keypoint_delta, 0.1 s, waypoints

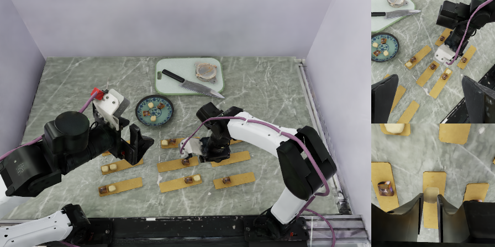R 128 907 415, -21 98 -6, -27 0 96, 19. L -101 604 345, 66 32 68, 74 -14 -65, 88. Camera 955, 2 85 52, 100 -3 0

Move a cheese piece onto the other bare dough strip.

R501509503494498499498500491 L500500500500499500500499500
